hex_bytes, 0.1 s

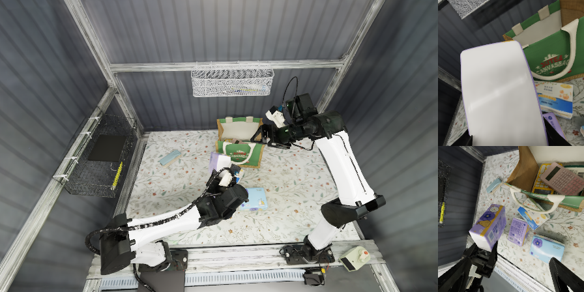R 158 525 438, -60 74 31, 80 55 24, 90. L -2 645 370, -6 28 96, 88 46 -8, 51. Camera 903, -1 78 62, 100 1 0

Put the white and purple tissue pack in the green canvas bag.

8047FB7FC8088107F90028738807E483A8668359F1
